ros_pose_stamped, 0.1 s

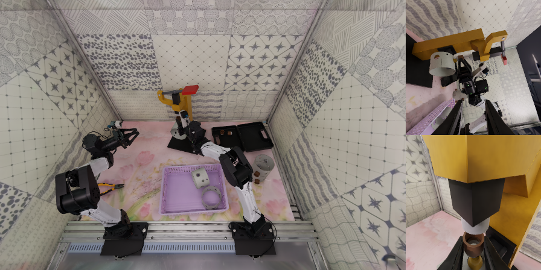R 533 74 237, 82 58 -1, 58 -82 0, 27. L 399 284 280, 56 -82 7, -19 -5 98, 32. Camera -118 -60 895, 63 -1 -78, 0 -100 1
right_pose: {position: {x: 0.5329, y: 0.0738, z: 0.2366}, orientation: {x: -0.678, y: -0.215, z: -0.669, w: 0.213}}
right_gripper: {position: 0.0271}
left_pose: {position: {x: 0.3989, y: 0.2844, z: 0.2800}, orientation: {x: 0.668, y: 0.138, z: 0.281, w: 0.675}}
left_gripper: {position: 0.0320}

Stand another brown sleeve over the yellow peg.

right_pose: {position: {x: 0.5300, y: 0.0680, z: 0.2398}, orientation: {x: -0.680, y: -0.216, z: -0.668, w: 0.211}}
right_gripper: {position: 0.0000}
left_pose: {position: {x: 0.3988, y: 0.2841, z: 0.2801}, orientation: {x: 0.668, y: 0.138, z: 0.280, w: 0.675}}
left_gripper: {position: 0.0317}
